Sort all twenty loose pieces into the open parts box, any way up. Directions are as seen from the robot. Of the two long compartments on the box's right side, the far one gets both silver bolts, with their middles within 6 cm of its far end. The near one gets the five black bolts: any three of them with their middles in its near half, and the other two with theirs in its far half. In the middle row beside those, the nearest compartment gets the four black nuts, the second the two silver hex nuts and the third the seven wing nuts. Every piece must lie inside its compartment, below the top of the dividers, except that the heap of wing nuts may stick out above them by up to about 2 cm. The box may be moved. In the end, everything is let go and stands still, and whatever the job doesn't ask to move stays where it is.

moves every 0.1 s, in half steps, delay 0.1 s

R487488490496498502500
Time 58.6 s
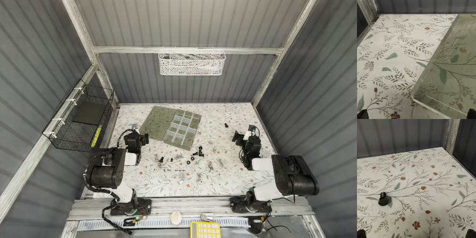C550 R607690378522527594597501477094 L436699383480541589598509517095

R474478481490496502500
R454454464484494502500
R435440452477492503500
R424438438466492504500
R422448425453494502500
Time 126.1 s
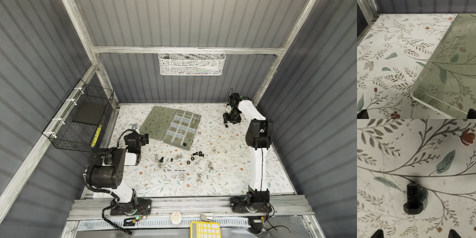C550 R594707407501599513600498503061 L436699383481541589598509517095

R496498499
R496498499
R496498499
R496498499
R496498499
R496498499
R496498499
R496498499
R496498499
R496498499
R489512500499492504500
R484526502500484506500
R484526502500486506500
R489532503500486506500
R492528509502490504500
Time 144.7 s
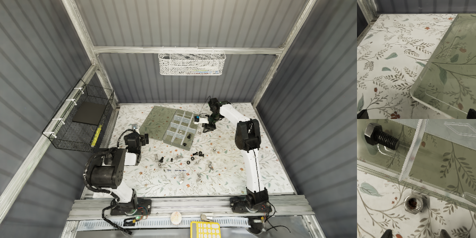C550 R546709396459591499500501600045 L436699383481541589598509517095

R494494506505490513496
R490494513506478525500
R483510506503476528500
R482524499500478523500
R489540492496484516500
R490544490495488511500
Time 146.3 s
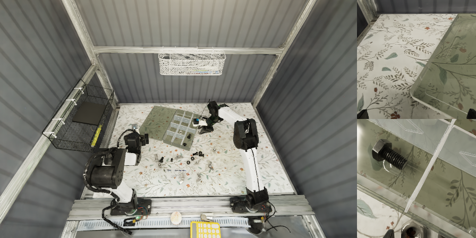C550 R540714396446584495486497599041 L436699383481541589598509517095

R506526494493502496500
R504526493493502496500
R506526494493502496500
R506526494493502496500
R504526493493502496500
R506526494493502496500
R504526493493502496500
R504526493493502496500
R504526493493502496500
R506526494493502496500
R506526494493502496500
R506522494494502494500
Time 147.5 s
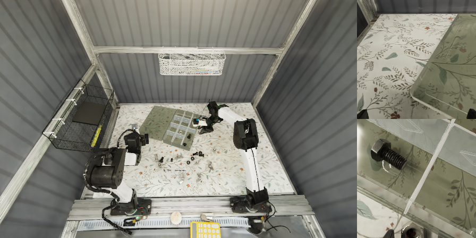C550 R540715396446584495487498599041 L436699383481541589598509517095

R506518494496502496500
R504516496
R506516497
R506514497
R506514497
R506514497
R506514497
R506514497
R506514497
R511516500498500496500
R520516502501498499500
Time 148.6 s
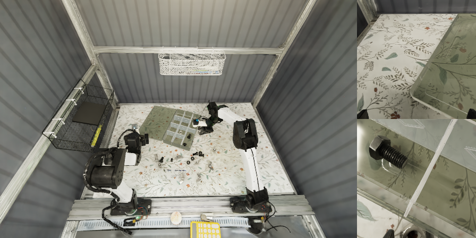C550 R540716396446584494487499599041 L436699383481541589598509517095

R513514501499498499500
R504512498499500499500
R500506500500500500477
R504504501500502500477
R504504501500502500488
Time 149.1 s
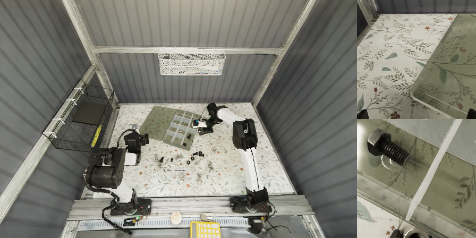C550 R541718395447584493487500599027 L436699383481541589598509517095

R506504500
R506504500
R506504500
R517462505503506497477
R528420508506510494490
R523386505505518489490
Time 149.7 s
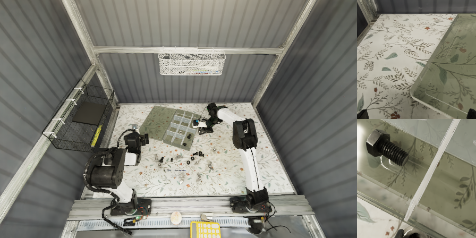C550 R541718395447585493488500599023 L436699383481541589598509517095

R509354503508522483490
R483334509515528481490
R462336505517532480490
R438382496511530480490
R426428493505532480490
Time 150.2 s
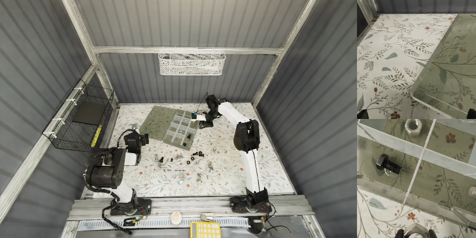C550 R538699397456590503501497600023 L436699383481541589598509517095

R440460496501530482490
R442482506504530487490
R442500514507530490490
R433504518513530493490
R441492524515524495490
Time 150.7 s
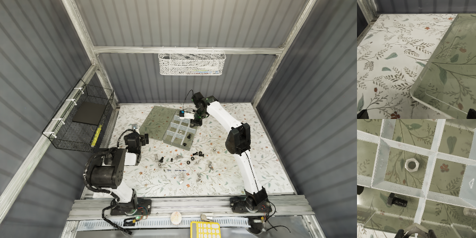C550 R523695394466594509514495599023 L436699383481541589598509517095

R434492526521526498490
R433496527523530500490
R440498528523528500490
R451514525520530497490
R465520528517530494490
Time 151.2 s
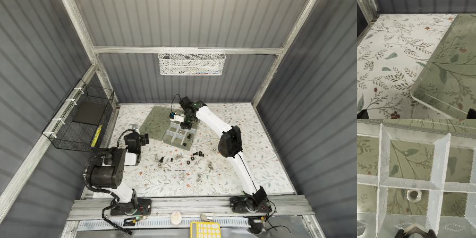C550 R510699394473594519526488596023 L436699383481541589598509517095

R489520523511526491490
R506518517505518491490
R510502515504512496490
R507498515507508498490
R502502516507506501490
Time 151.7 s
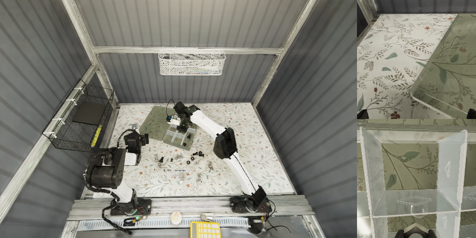C550 R508706393481596521535486593023 L436699383481541589598509517095

R502510516507504501490
R498504517509502503490
R495496523510502504490
R493492524511502505490
R493494521511502505490
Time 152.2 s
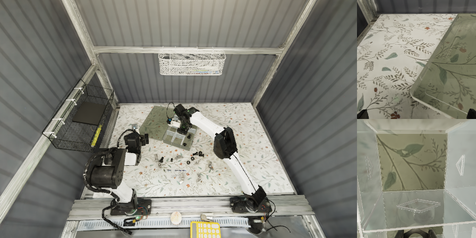C550 R508711393483596520536487593023 L436699383481541589598509517095

R495500520510502504490
R495492520510502504490
R500486517509502503490
R502484516507500501490
R502484516507500501490
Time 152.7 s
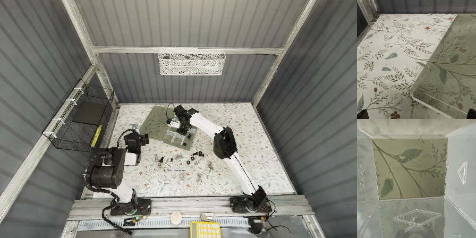C550 R508713394482596521536486592023 L436699383481541589598509517095

R502482516507500501490
R502482516507500501490
R502482516507500501490
R502482516507500501490
R502482516507502501490
R500482514507502501490
R500484514507500501490
R500484514506500503490
R500484514506500503490
R500484514506500503490
R499484513506500503490
R499484513507500501490
R497484511506500503490
R497484511506500503490
R500484511506500503490
R497484511506500503490
R497484511506500503490
R497484511506500503490
R497484511506500503490
R497484511506500503490
R499484510
R497486509
R496488504
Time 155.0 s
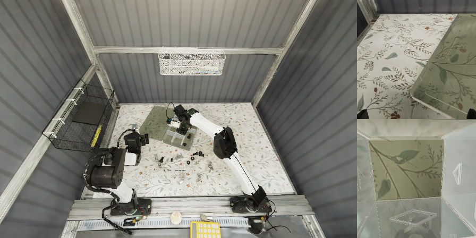C550 R508713394482596523536485592023 L436699383481541589598509517095

R496488504
R496488504
R496488504503500503514
R496488504503500503509
R497490503503500503507
R499490504
R497490503
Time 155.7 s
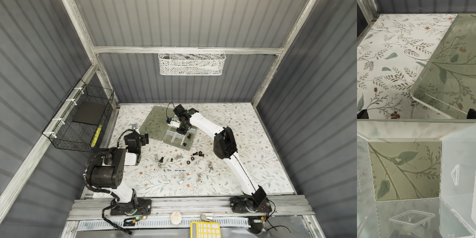C550 R507712395482596523536485592031 L436699383481541589598509517095

R499492501
R499492501
R501446499503506503500
R504402496504510507500
R518386476497524506500
R536392454489536503500
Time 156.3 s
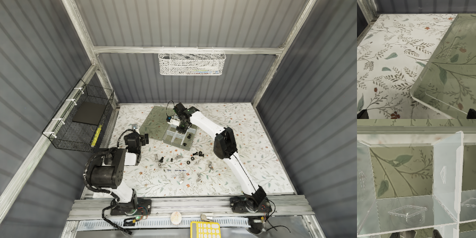C550 R507707395481595525538483591031 L436699383481541589598509517095

R552404428486544503508
R560410417489548506508
R564432409489546506511
R552446420495542509506
R539466427497538509500
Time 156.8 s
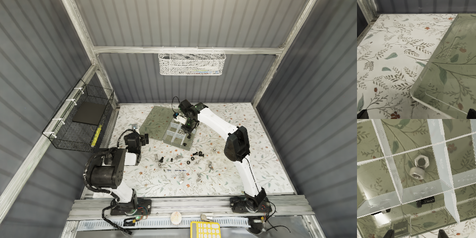C550 R518692382487597522559490580043 L436699383481541589598509517095

R538486426496536507507
R539494424496536507507
R541494426496536507500
R542492427499536507506
R542496427499536507506
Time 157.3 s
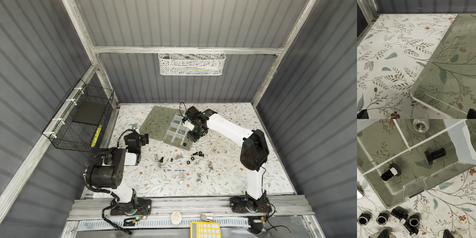C550 R529691367490598519575495566052 L436699383481541589598509517095

R544500425499536507500
R545508427497536506500
R545512427499536504500
R545516427497536503500
R545520427497536503500
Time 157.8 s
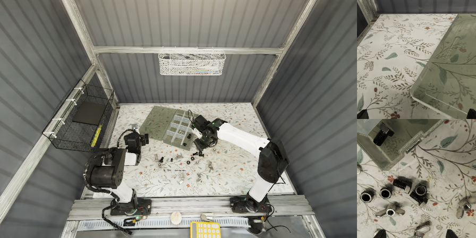C550 R538692352492598518587497550056 L436699383481541589598509517095

R547522428497536503500
R547524428497536503500
R545528433497538503500
R540528441497538503500
R534528453496536502500
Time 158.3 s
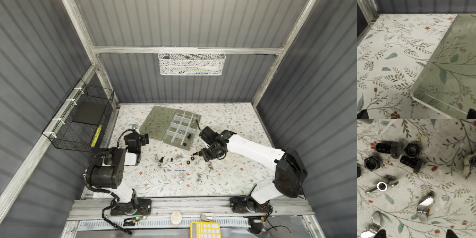C550 R548697338495598517595500532056 L436699383481541589598509517095

R522522468499526501500
R514526480499518499500
R510530487499514499500
R508534489497512497500
R508534489496510496500
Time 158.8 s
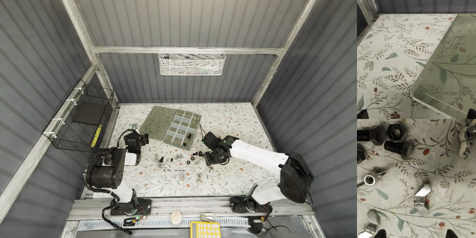C550 R551700334496599517598501519056 L436699383481541589598509517095

R508534489497508494500
R508536489496506493500
R511536488496506493500
R511536488494506492500
R512530487496504493500
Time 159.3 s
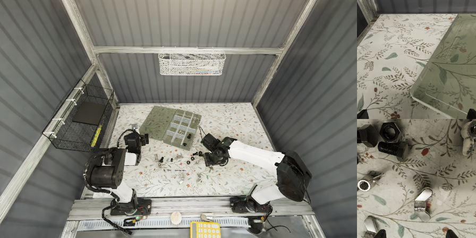C550 R551704334497599516599501515056 L436699383481541589598509517095

R511524486496504493500
R511520486497502494500
R510518487497502494500
R511518486497502494500
R511518486496502493500
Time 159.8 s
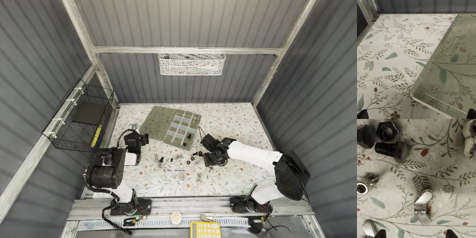C550 R550705334497599516599501514056 L436699383481541589598509517095

R512518484496500493500
R512516484496500493500
R514516486496500493500
R514516486496500493500
R512516484496500493500
R512516484496500493500
R512516484496500493500
R514516486496500493500
R512516484496500493500
R512516484496500493500
R514516486496502493500
R514516486496500493500
R512516484496500493500
R512516484496500493500
R512516484496500493500
R512516484496500493500
R514516486496500493500
R512514487497500494500
R508510491
R506508494
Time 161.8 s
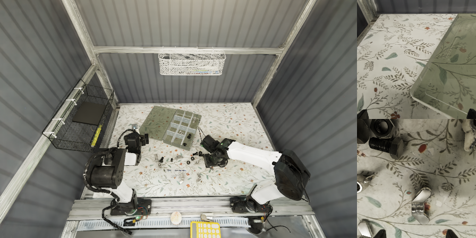C550 R551706333498599515599500514056 L436699383481541589598509517095

R504506496
R504506496
R506520500
R507534504497498497500
R506542506
R503538508
R502530510
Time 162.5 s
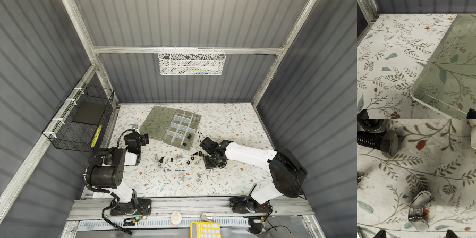C550 R552711333500599513599498515056 L436699383481541589598509517095

R500522511
R500520508
R499520504501502501500
R499522501
R499522501
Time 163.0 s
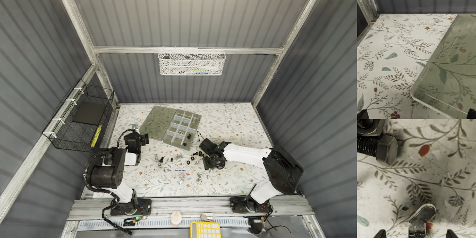C550 R551715334500599514599498515056 L436699383481541589598509517095

R500518503
R500510503
R501506501
R501504501
R503504500
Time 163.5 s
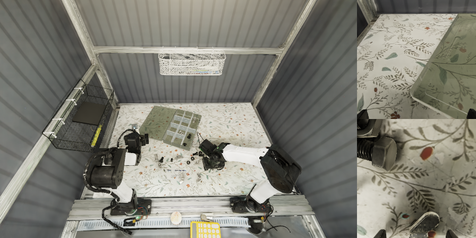C550 R551717334499599515599499515056 L436699383481541589598509517095

R504504498
R504504498
R504504498
R504504498
R504504498
R504504498
R503504500
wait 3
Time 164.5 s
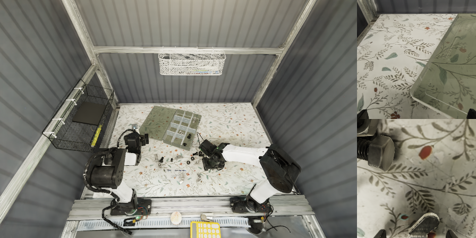C550 R551718334500599514599498514056 L436699383481541589598509517095

hold
R501500501500502500460
R501500501500502500460
R500500500500502500475
R500500500499500501494
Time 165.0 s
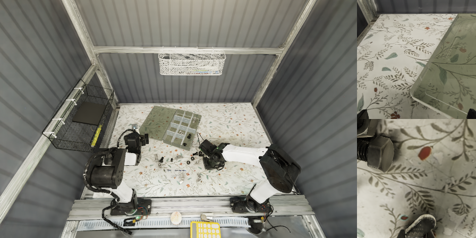C550 R551718334500599515599498514019 L436699383481541589598509517095

R500500500499500501494
R501500499499500501494
R496466504503502503481
R490434510506504506490
R480422539511512505490
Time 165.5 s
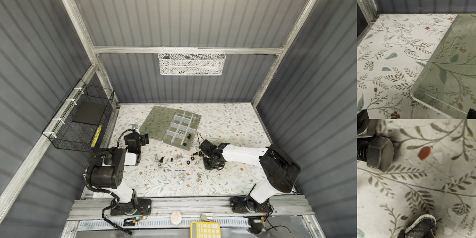C550 R551718334500599514599498513019 L436699383481541589598509517095

R472418567514518505490
R479444557511516503490
R484460557507514501490
R484468554506514500490
R473460571509514503490
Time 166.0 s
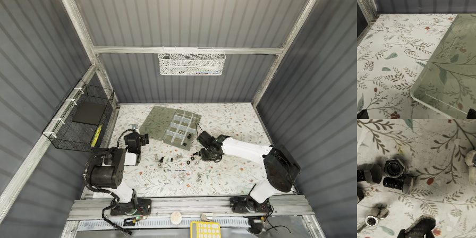C550 R547707343499598521600500505019 L436699383481541589598509517095

R474462559510512504490
R474462561510510504490
R475464564510512504490
R466460581513514504490
R476466563511510505490
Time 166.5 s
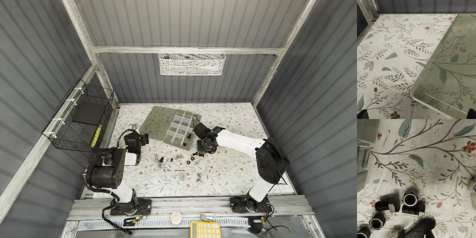C550 R541702355499597525600502498019 L436699383481541589598509517095

R476466563511510505490
R475466567511512505490
R464460584514514505490
R473466566511512505490
R476468563511512505490
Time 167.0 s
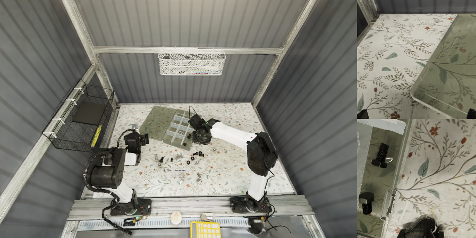C550 R534698368498595531599505492019 L436699383481541589598509517095

R476468566511512505490
R466464584513514507490
R476468566511510505490
R477470564511510505490
R479468566511512505490
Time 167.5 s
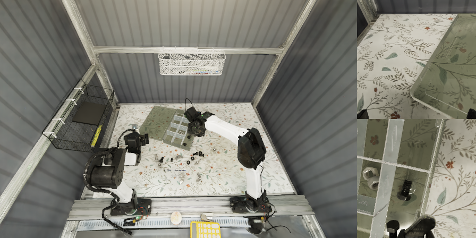C550 R529696380497593537599509486019 L436699383481541589598509517095

R466464584514514508490
R477470564511512505490
R480472564511512505490
R479472566511512505490
R469468584514512508490
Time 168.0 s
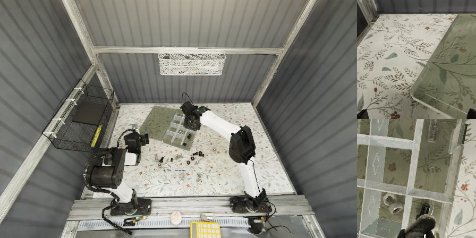C550 R523693393496591542597513480019 L436699383481541589598509517095

R468470588519514512490
R472472578520514514490
R479474566520514514490
R481470554519512512490
R485482539514508508490
